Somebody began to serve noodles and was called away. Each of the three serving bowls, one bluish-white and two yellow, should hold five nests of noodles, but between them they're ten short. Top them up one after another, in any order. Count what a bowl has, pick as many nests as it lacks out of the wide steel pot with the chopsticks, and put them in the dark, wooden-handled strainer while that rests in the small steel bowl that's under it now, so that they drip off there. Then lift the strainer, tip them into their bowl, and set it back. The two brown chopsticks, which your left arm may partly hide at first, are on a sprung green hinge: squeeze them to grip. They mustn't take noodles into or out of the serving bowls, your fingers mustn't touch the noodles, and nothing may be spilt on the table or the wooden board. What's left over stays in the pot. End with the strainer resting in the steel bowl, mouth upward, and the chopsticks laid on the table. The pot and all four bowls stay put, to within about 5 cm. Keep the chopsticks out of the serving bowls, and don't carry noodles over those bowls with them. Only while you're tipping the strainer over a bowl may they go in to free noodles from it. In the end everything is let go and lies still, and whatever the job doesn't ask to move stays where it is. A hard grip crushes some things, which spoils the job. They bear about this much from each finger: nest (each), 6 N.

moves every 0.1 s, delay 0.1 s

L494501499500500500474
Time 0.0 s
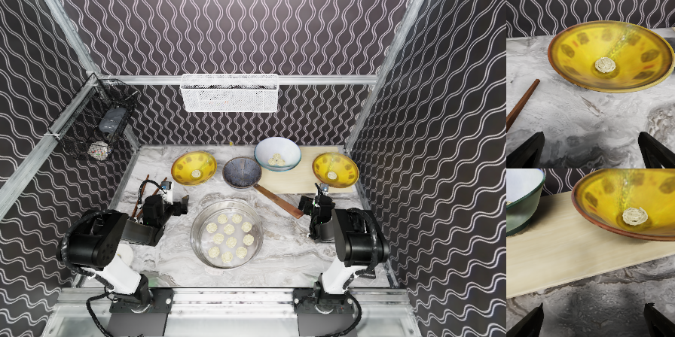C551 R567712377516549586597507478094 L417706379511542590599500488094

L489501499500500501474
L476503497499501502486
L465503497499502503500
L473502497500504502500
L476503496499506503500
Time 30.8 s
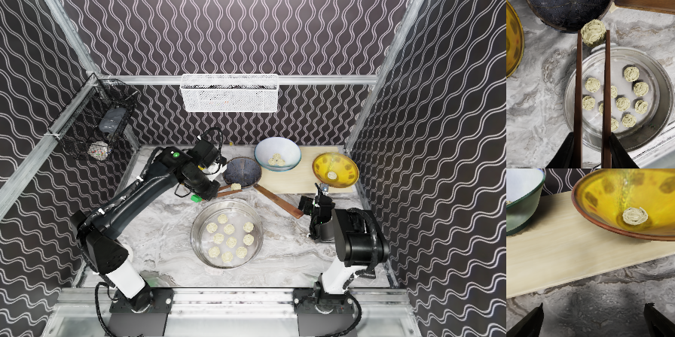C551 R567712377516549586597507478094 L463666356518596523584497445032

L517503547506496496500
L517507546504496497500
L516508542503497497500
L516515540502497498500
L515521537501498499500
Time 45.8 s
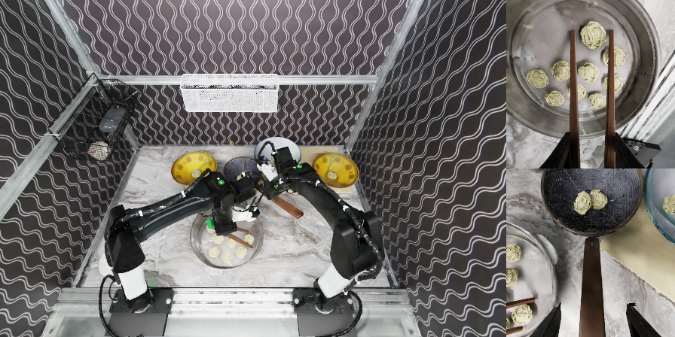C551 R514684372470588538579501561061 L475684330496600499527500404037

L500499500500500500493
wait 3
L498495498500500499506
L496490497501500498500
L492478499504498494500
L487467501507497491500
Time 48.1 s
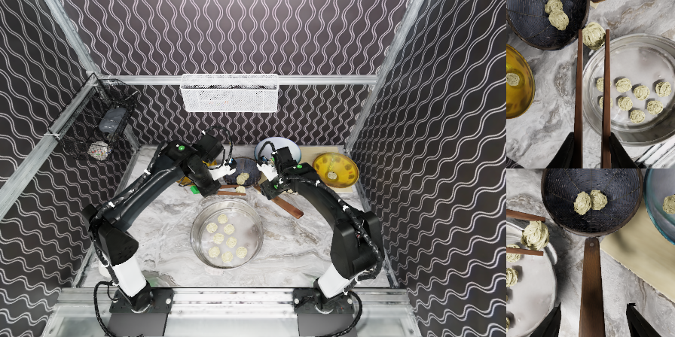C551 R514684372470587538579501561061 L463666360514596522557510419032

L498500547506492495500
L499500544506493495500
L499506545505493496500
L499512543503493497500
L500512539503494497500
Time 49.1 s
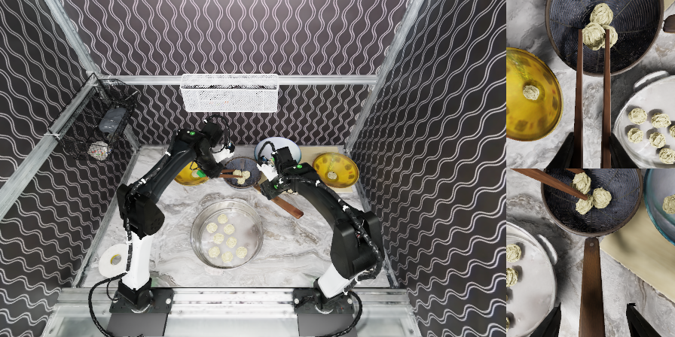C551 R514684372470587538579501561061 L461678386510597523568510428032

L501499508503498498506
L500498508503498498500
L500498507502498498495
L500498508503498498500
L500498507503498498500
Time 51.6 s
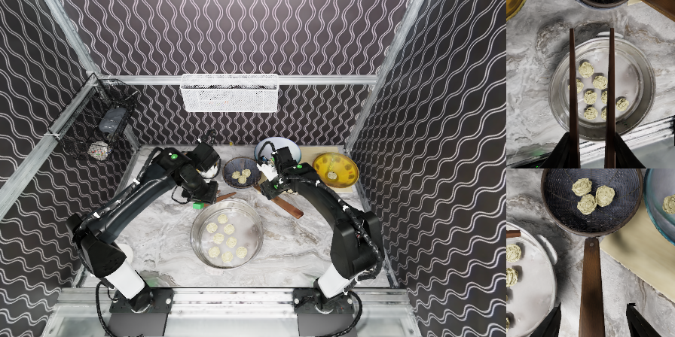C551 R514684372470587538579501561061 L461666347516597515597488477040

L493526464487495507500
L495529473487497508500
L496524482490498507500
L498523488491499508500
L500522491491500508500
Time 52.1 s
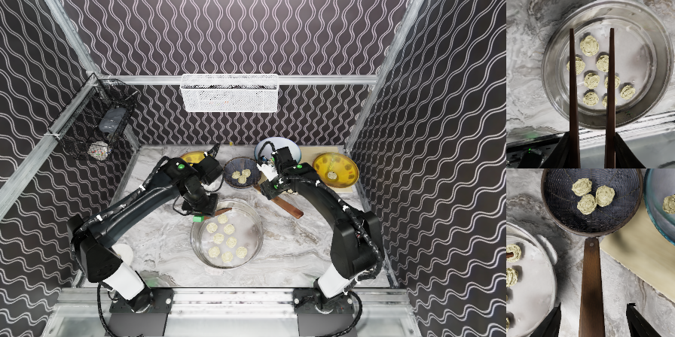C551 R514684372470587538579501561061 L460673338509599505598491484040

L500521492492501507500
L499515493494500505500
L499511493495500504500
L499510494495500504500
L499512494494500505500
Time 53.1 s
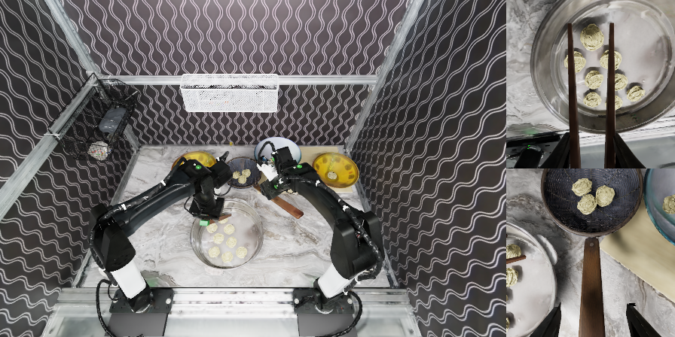C551 R514684372470587538579501561061 L462682338502600495599497484040

L499505497498500503500
L499505497498500503500
L498505498498501503500
L498505498498501503500
L498504498
L499502499
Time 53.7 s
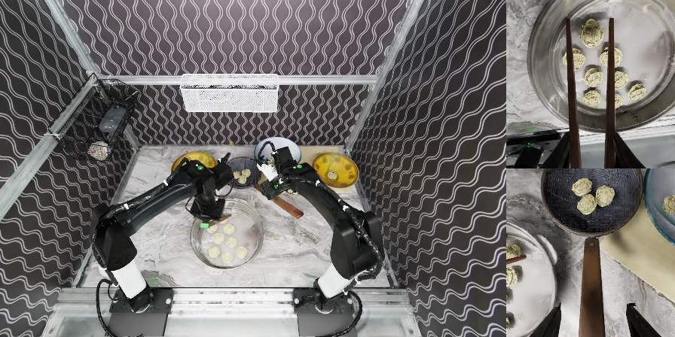C551 R514684372470587538579501561061 L463683337501600493599498484040

hold
L498500501
L498500501
L498500501
L498500501
L498500501
L498500501
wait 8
L498497496501501500500
L497494491502502499500
L497488483504502498500
L497483476505503496500
L513483480507497496500
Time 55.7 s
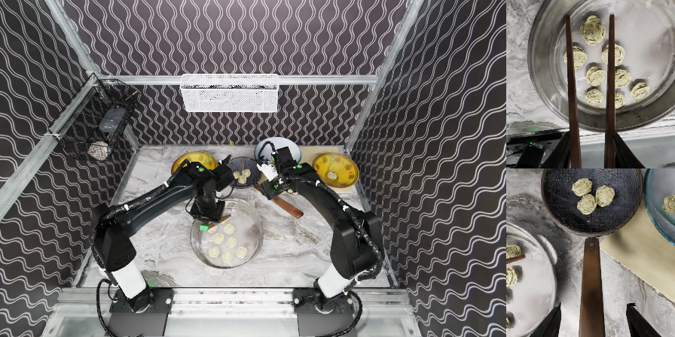C551 R514684372470587538579501561061 L461683336499600495598500482039

L533486486507491496500
L534492491504490496500
L535495502503488496500
L532498507503487497500
L525497513502489497500
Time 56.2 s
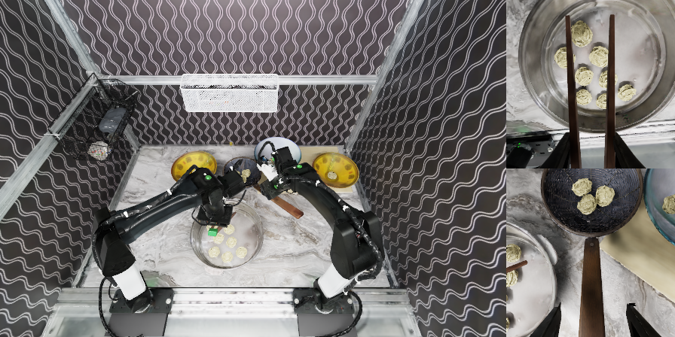C551 R514684372470587538579501561061 L470681334498600504599502488039

L516496513500493496500
L509494512499496496500
L507493512498498496500
L505494514498499497500
L504497513497500497500
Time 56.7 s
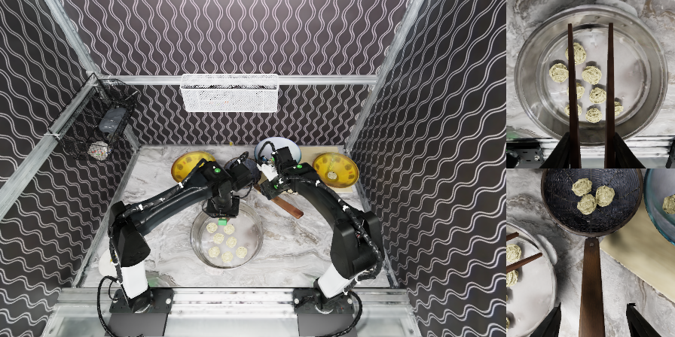C551 R514684372470587538579501561061 L475680342499600507600501496039

L503498505497501498500
L503497501498501498500
L502494493499502498500
L501493488500501497500
L499492481500501497500
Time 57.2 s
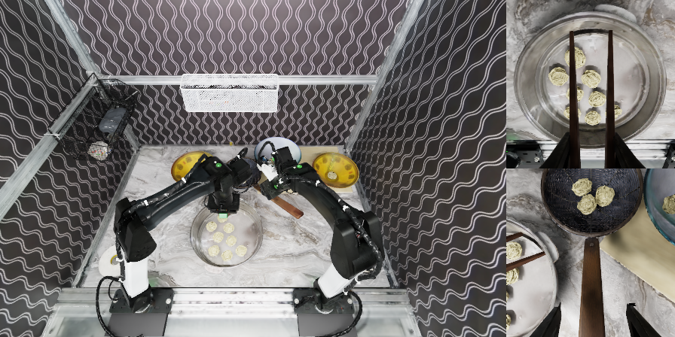C551 R514684372470587538579501561061 L475681345499600506600502497039

L497490476500501497500
L497486476501501496500
L501484476501501494500
L502486478500500494500
L502488480499499495500
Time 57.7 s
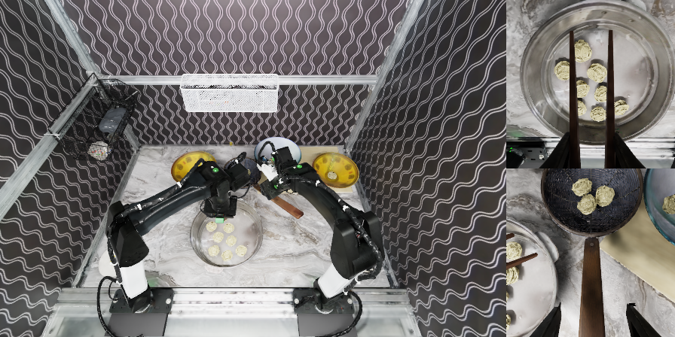C551 R514684372470587538579501561061 L472681341497600507600504495039

L502489481499499495500
L501490480499500495500
L500489478499500495500
L502488481499500495500
L503489485499500495500
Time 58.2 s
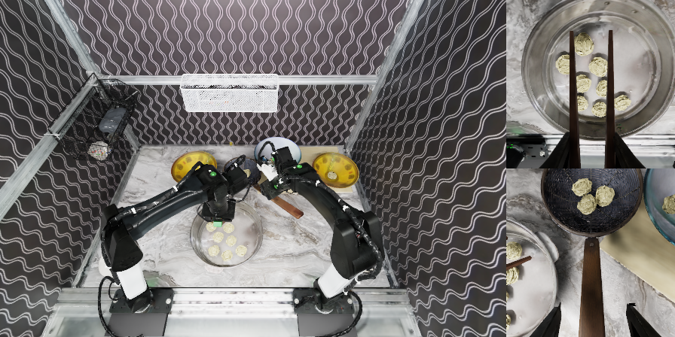C551 R514684372470587538579501561061 L471680337497600508600504495039

L503491487498499495500
L503491487498499495500
L503491487498500495500
L503491487498500495500
L503492488498500496500
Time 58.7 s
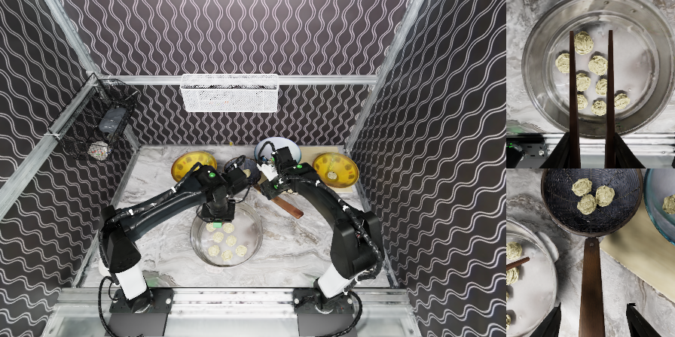C551 R514684372470587538579501561061 L471679336497600509600503496039

L503495491498500497500
L502499494
L500502496
L499502498
L499501499
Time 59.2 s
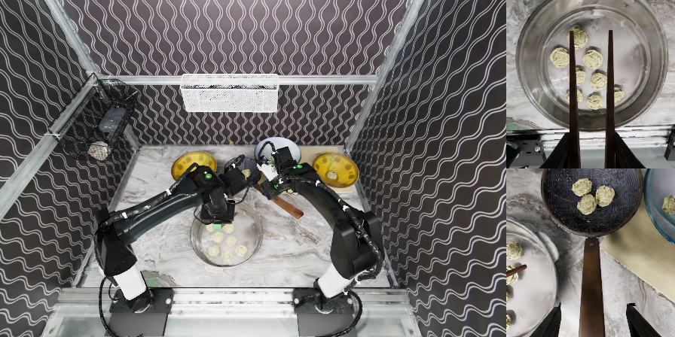C551 R514684372470587538579501561061 L472677334501600507600499496039

hold
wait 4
L498500502500500499500
L496500502499501499500
L489500504497502498500
L483500504495503497500
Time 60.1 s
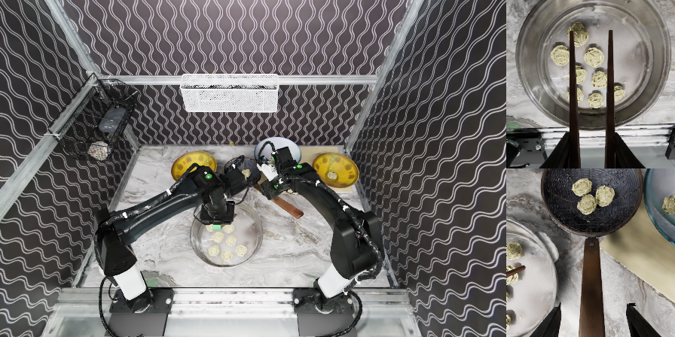C551 R514684372470587538579501561061 L471677333501600506600499496039

L479501507494503497500
L481501506494504497500
L489502502495505498500
L494506501495505499500
L497508502496504500500
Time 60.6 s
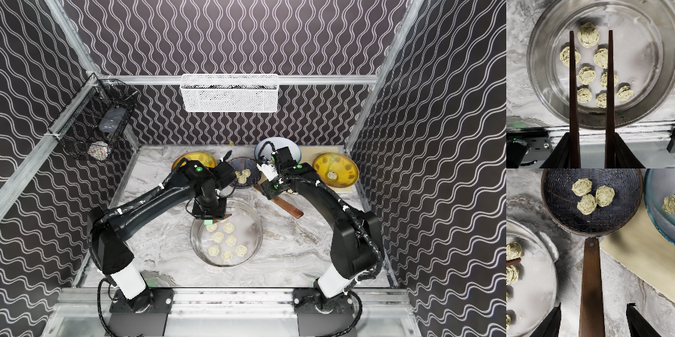C551 R514684372470587538579501561061 L465678336503600500600497495039

L498509503496502501500
L499512503496502502500
L500514504496501503500
L501515505495501503500
L501513505496501503500
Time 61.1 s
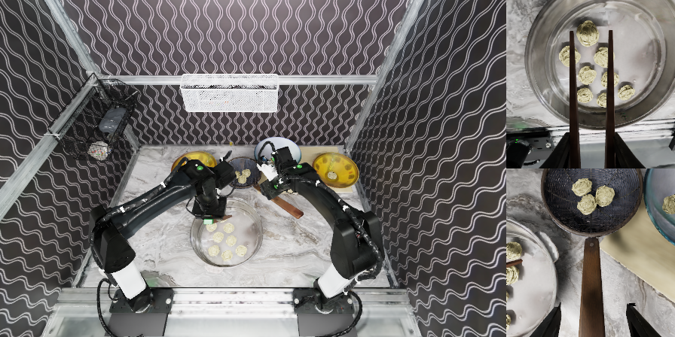C551 R514684372470587538579501561061 L465679337503600498600497494039

L501511505497501502500
L502508505
L502506505
L502506505
L502505505
L502505505
L502505505
L502505504
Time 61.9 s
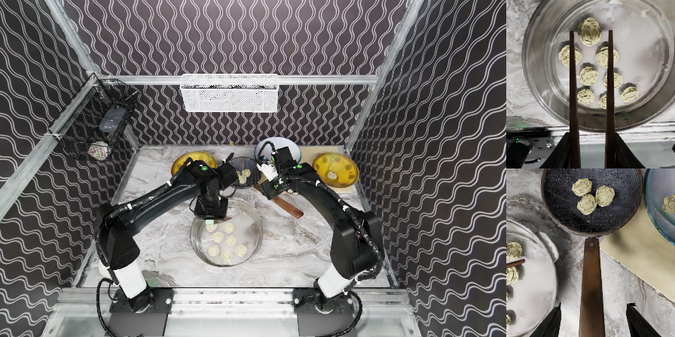C551 R514684372470587538579501561061 L465682337500600495600500494039

L502504504
L502501504
L502499503
L502499502
hold
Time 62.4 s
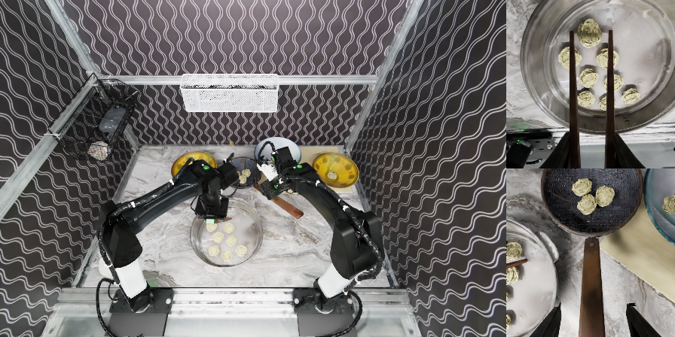C551 R514684372470587538579501561061 L465683338500600494600500493039

hold
hold
hold
L499500500499500500488
L499500500499500500488
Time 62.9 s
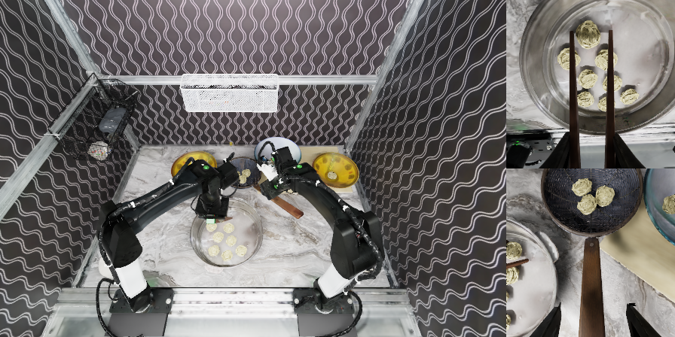C551 R514684372470587538579501561061 L466683338500600494600499493037

L499500499499500501493
hold
hold
L499500498
R501504498 L497495497501500500506
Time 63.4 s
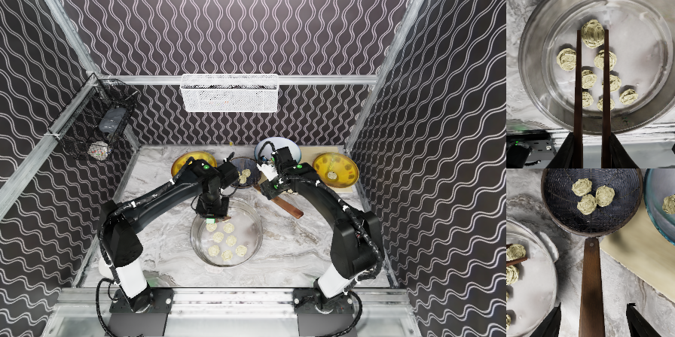C551 R514684372470587538579501561061 L466683339501600494600499493032

R502508497500501499500 L496490495502500498500
R503518494499501498500 L492478493505501495500
R505526491499501497500 L488466491509502492500
R505527491 L484457493513505489500
R504523495 L482455496515507488500
R502513499 L485464509516511490500
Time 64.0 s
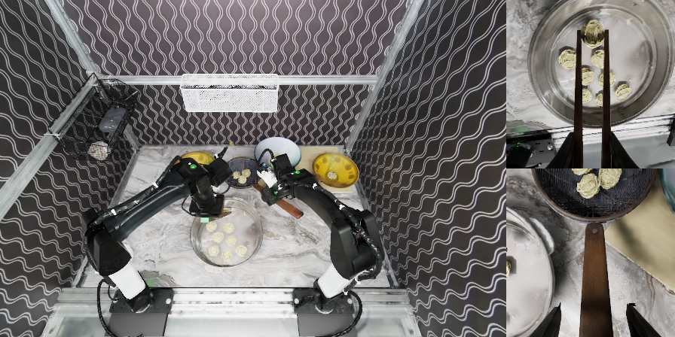C551 R515692369472589535579501561061 L464674337509600503599491490032

R500507502 L489474519515513492500
R500502502 L497485532514515495500
L504489543515515496500
R501501499 L509489540514513496500
R502502497 L514493544513511496500
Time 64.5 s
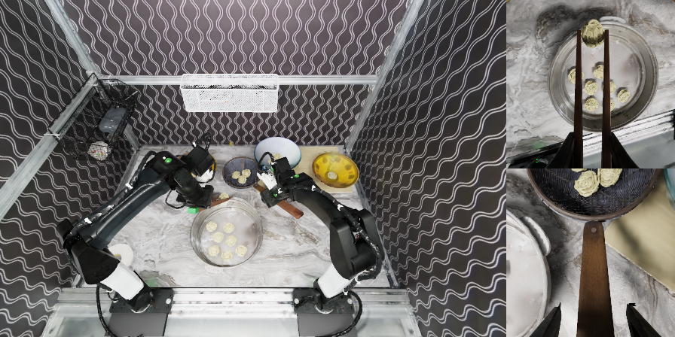C551 R515694370472588537579500561061 L459666345517597514596487476032

R502502497 L515496546511510497500
R502501497 L516496548511508497500
R501498499 L516498550511506497500
R500497499 L516499549510505497500
R500497500 L516498548510504497500
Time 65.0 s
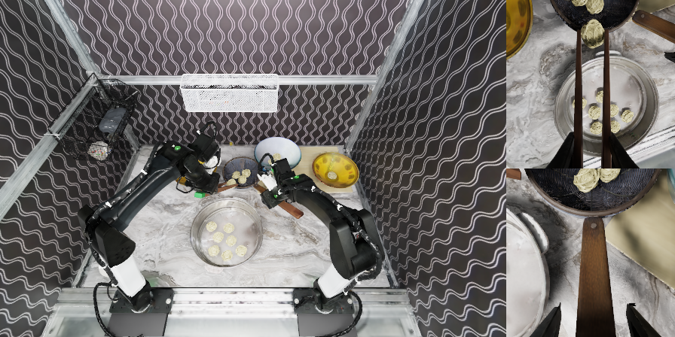C551 R516695369472589537580500561061 L463667360519596520593488466032

L516503549508503498500
L516509547507502498500
L514511543506501498500
L512516537504500499500
L512518535503500499500
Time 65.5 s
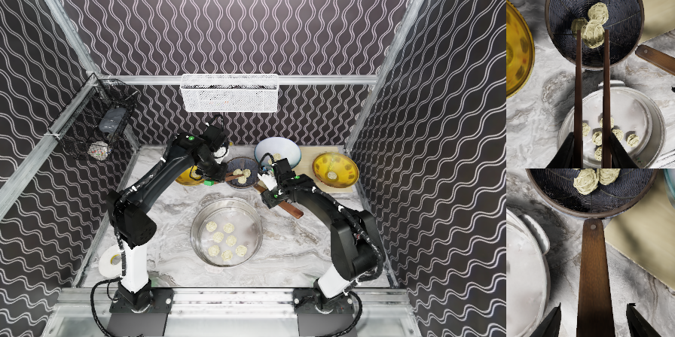C551 R516695369472588538580500560061 L468673376519596522593490464032

L510513527503500499500
L507509520
L504502512503500499514
L501499509503499500505
L501499508
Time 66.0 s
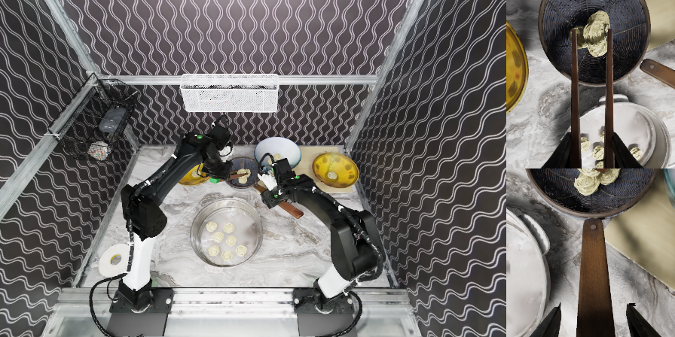C551 R516695369472588538580500560061 L471678382519596521593489464040

L500499507503499500495
L500499506
L500499506
L500499506
L499494500503500499500
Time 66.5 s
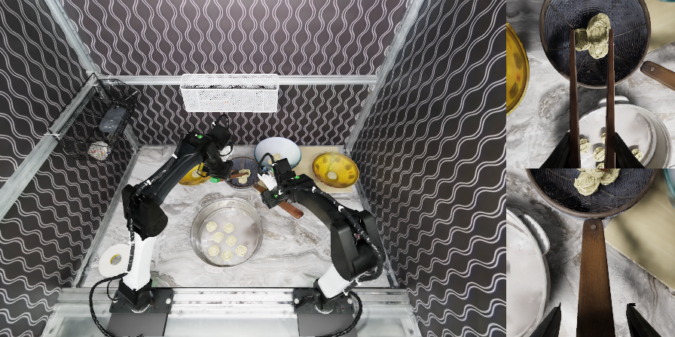C551 R516695369472588538580500560061 L471678382519596521593490464039

L498488494503501498500
L496480480503501498500
L494468469503502497500
L495459465504502496500
L496460460503500496500
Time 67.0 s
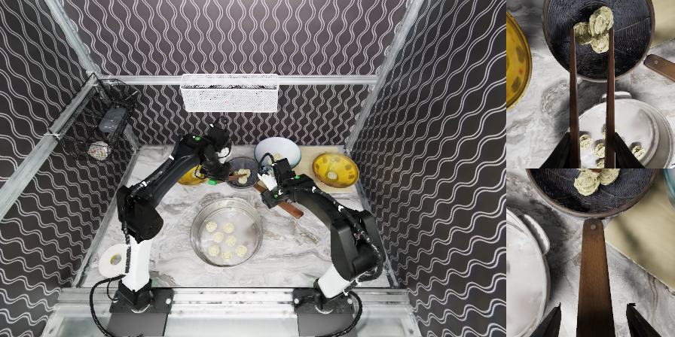C551 R516695369472588538580500560061 L469676379519596522593490464039

L497471453499500498500
L496482448495499500500
R500501500499500500460 L494489447493498502500
R500500500499500500460 L491492446492497502500
R500500500499500500460 L490493448492497502500
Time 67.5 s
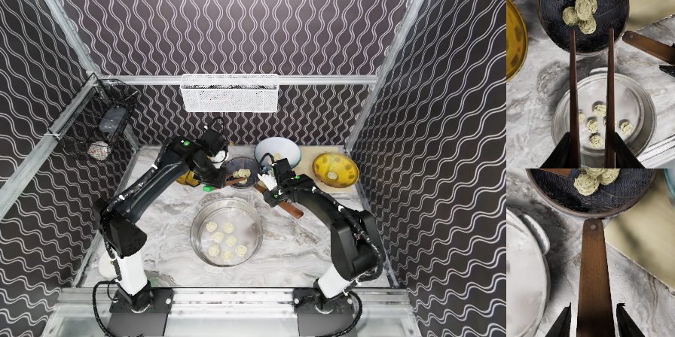C551 R516695369472588538580500560035 L468667364520595522592489462039

R500500500499500500473 L489496447492498503500
R500501500499500499473 L489499447492499504500
R500500500499500499473 L490502452493500504500
L489507453492501505500
L489512454492503506500
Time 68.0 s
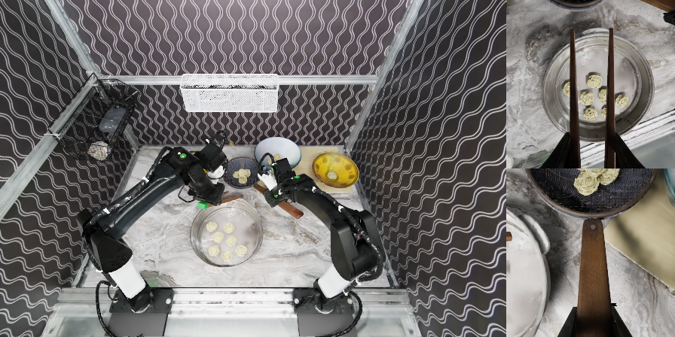C551 R516695369472589537580500560027 L466667347516598513592490462039

L489511460493503506500
L490515460492504507500
L490519461492505508500
L491515468493503506500
R499501501501500501490 L494515476494502506500
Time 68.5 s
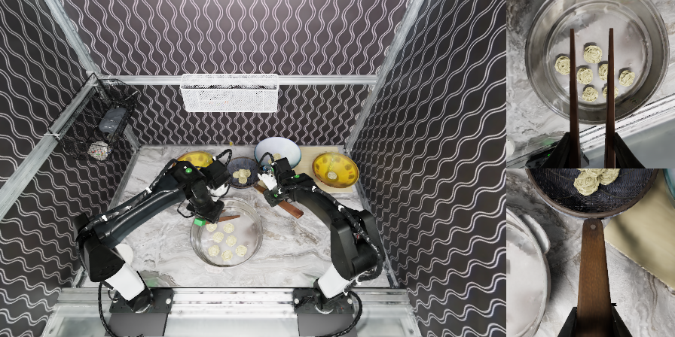C551 R516694369472589537580500560027 L464675334508600503590494456039

R499500501 L497514483494501506500
R498497503503500502490 L499517487494501507500
R497494506505500503490 L501521492493500508500
R496487508507500504490 L499520494493499507500
R495479510508500506490 L498515495495499506500
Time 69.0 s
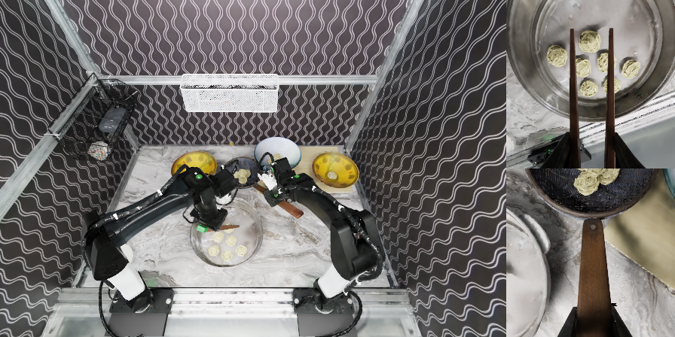C551 R516694369472589537580500560027 L465681330501600497589497454039

R494469511509500506490 L497507495497499503500
R494460511510500506490 L497503494497499502500
R494456512510500507490 L496503494498499502500
R493452513511500507490 L497503493497499502500
R493451513512499507490 L497502493497499502500
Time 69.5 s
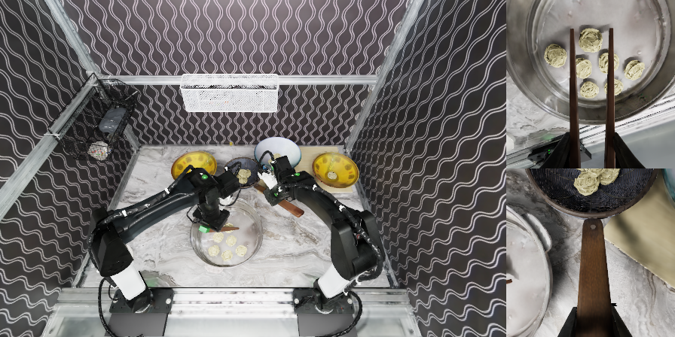C551 R516692368473590535580500560027 L465683331499600495589498454039

R493451514512499508490 L496502493497499502500
R493453513513499508490 L496502494498499502500
R493455513513499508490 L496502494498499502500
R493458512513499508490 L496502494498500502500
R493457513513499508490 L497501495
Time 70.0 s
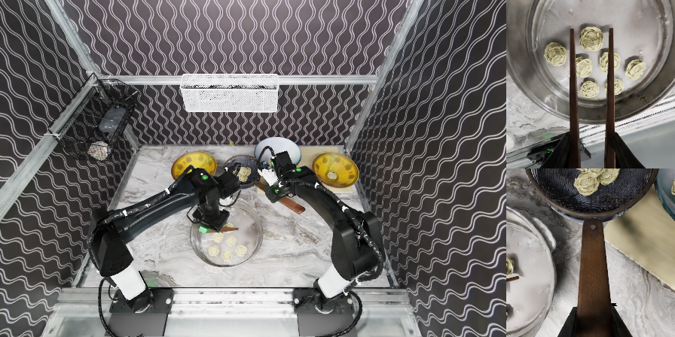C551 R516688368473590534580501560027 L465683330499600495589499455039

R492455514513499508490 L499500497
R492454514514499508490
R492457515514499508490
R492462514514499508490
R493464513513499508490
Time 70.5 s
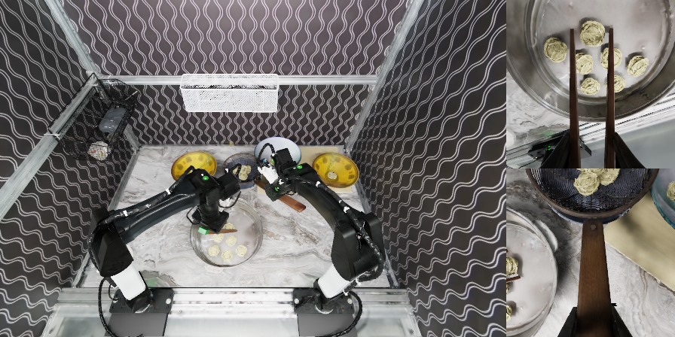C551 R516685368473590534580501560027 L464683329497600494589500455039

R493464513513499508490
R492464514513499508490
R492464514514499508490
R492466514513499508490
R492473513511499507490
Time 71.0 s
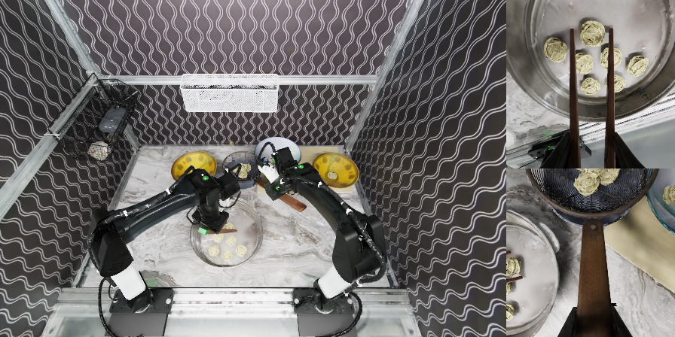C551 R516681368472589537580500560027 L464683329497600494589500455039

R493484512508499505490
R495495509504500503490
R498502504
R500504501
R500505500
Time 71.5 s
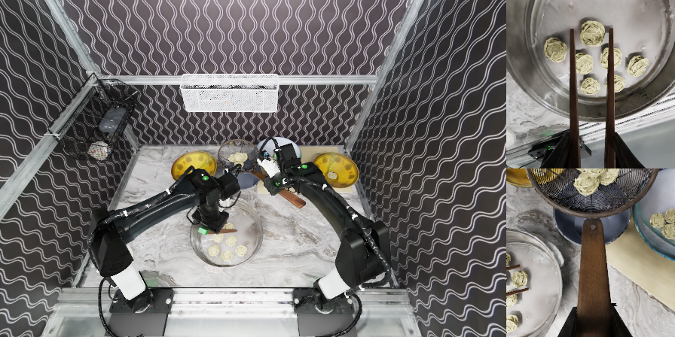C551 R514675372466583545579499561027 L464683329497600494589500455039

R501505500
R501505499
R501505499
R500505499
R501505499
R501505499
R501505499
R500505499
R501505499
R501504500
R501503500
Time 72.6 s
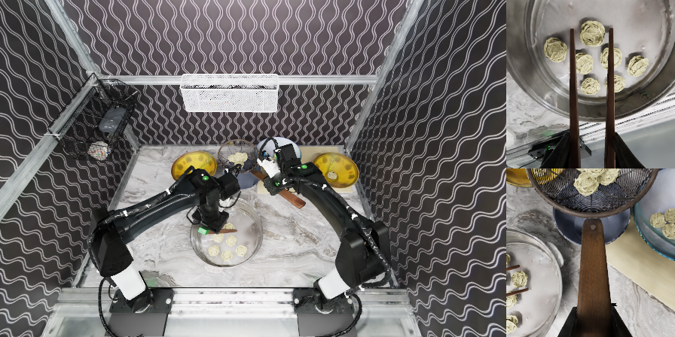C551 R514675371467583544579499561027 L464683329497600494589500455039

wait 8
R505497499500500498490
R510494498500501497490
R523488494499502494490
R535481491498503491490
R533480491499503491490
R537474491501503491490
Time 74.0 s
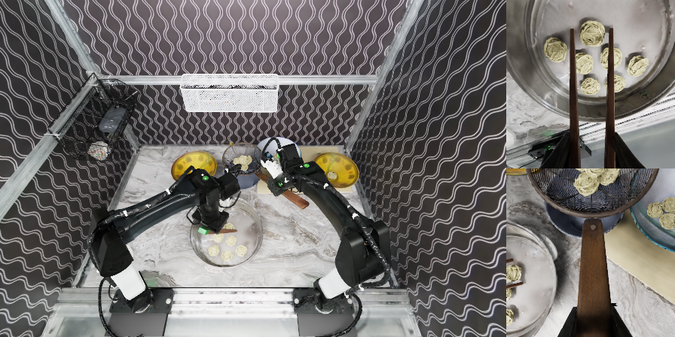C551 R519676371472586542581498559027 L464683329497600494589500455039

R539472489503502491490
R541471488503502491490
R546473489504503490490
R548476490504503489490
R544480490504502490490
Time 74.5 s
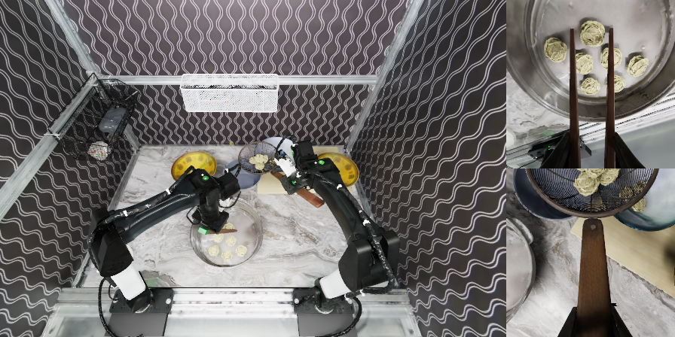C551 R533672369482588544583490554027 L464683329497600494589500455039

R546482490503503490490
R546484490503503489490
R542487489503502490490
R543489489502502490490
R545491488502503490490
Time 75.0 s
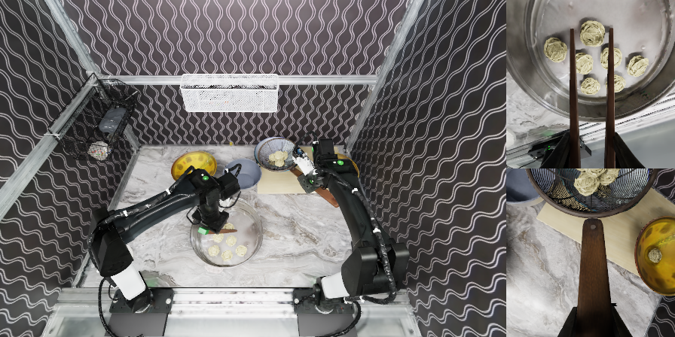C551 R550669369494588548585479548027 L464683329497600494589500455039

R541493488501502490490
R542494488501503490490
R542493489502503489490
R538492491503502490490
R541491492504503490490
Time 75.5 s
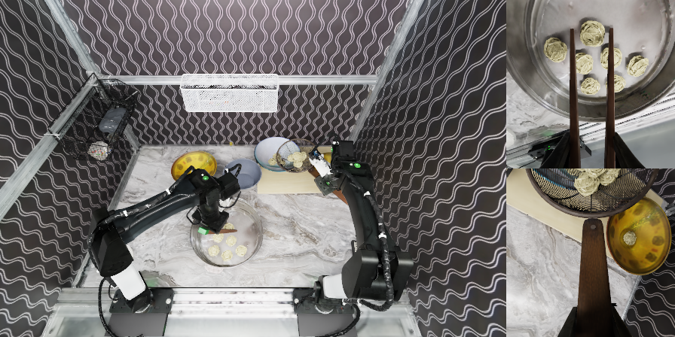C551 R567669367506587549585470543027 L464683329497600494589500455039

R543490495504503490490
R539490495504503491490
R540490496504503490490
R541492496504503489490
R537493496504502490490
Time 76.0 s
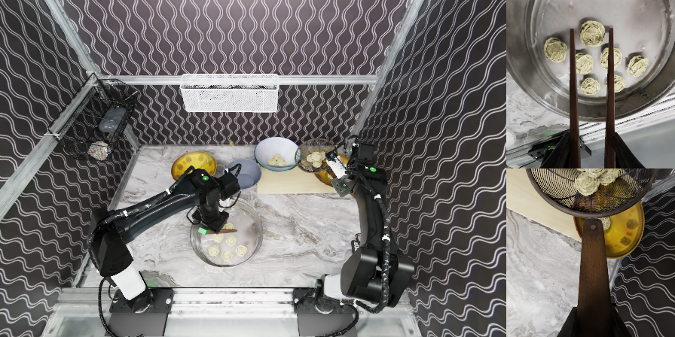C551 R583668367518585550584460537027 L464683329497600494589500455039

R540493497504503490490
R541492498504503490490
R537492500504503491490
R540495501504503488490
R541499502504502487490
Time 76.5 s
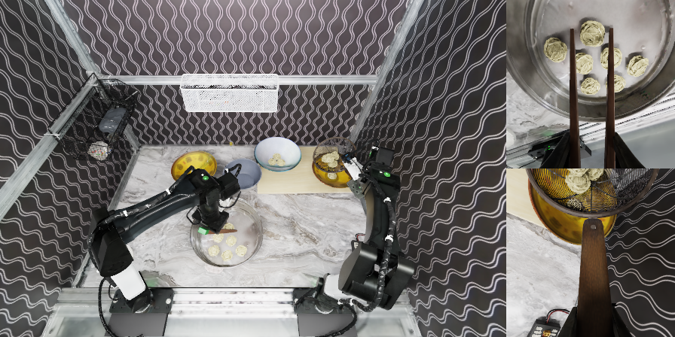C551 R599667365530580552581450531027 L464683329497600494589500455039

R539504503503500483490
R536504505504498480490
R528502508505495476490
R524497510506493474490
R520490510508492473490
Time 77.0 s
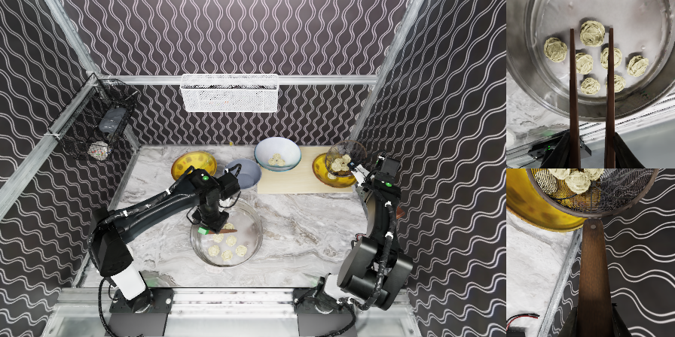C551 R610674366543573554569435532027 L464683329497600494589500455039

R519481509511492472490
R517473509513493472490
R516467509514493472490
R514465509515494473490
R512467507514494474490
